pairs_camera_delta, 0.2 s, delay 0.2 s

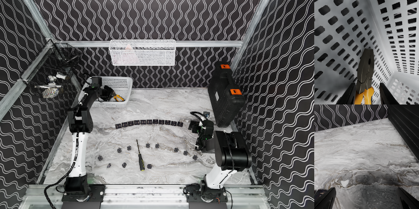R 265 112 962, 4 -41 91, 98 18 4, 93. L -340 -80 1152, 31 0 95, 45 -88 -15, 37. Camera 879, 0 -63 -78

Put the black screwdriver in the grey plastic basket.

R: position x=+0 y=+0 z=+0 | L: position x=-4 y=-44 z=-71 rotation rx=+2.4 ry=+0.1 rz=+0.0 grip=+1
